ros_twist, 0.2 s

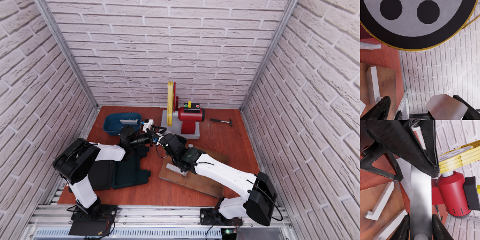R 298 -65 230, 84 13 -53, 54 -39 75, 27. L 348 -9 200, 34 -94 1, -10 -3 99, 82. Camera -132 -80 887, 65 -1 -76, 2 -100 3

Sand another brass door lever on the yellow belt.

right_twist: {linear: {x: 0.007, y: 0.022, z: -0.003}, angular: {x: 0.41, y: 0.58, z: -0.01}}
right_gripper: {position: 0.000}
left_twist: {linear: {x: -0.008, y: 0.016, z: -0.010}, angular: {x: -0.02, y: 0.01, z: 0.50}}
left_gripper: {position: 0.082}
